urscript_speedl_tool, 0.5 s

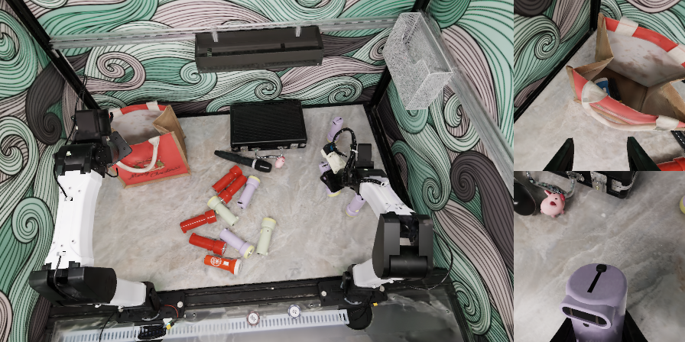R 223 888 490, -33 80 49, 87 6 49, 35. L -419 677 462, -33 75 58, 78 -13 61, 46. Camera 979, -2 87 50, 100 2 0

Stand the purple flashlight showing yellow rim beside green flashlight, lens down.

speedl(in_tool([0.039, 0.133, 0.020, 0.02, 0.63, -0.01]), a=5) # right
rq_move(255) # right
speedl(in_tool([0.000, 0.000, 0.000, 0.00, 0.00, 0.00]), a=5) # left
rq_move(129) # left
